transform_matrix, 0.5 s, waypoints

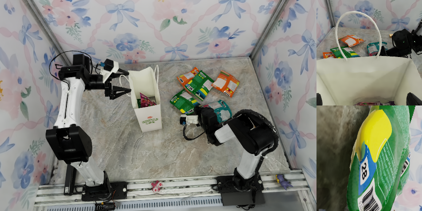R 386 -163 34, 87 17 -46, 45 10 89, 12. L 372 165 326, 12 -96 -26, -99 -12 1, 83. Camera -103 46 970, 49 0 -87, -5 -100 -2
right matrix: -0.201 0.450 0.870 0.386 0.980 0.103 0.172 -0.163 -0.012 0.887 -0.462 0.034; gripper: 0.012
left matrix: 0.039 -0.992 0.119 0.372 -0.255 -0.125 -0.959 0.165 0.966 0.007 -0.258 0.326; gripper: 0.083

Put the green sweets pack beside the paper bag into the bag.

right matrix: -0.166 0.544 0.823 0.391 0.822 -0.384 0.420 -0.185 0.544 0.746 -0.383 0.052; gripper: 0.009
left matrix: 0.036 -0.992 0.119 0.372 -0.255 -0.124 -0.959 0.165 0.966 0.004 -0.257 0.326; gripper: 0.081
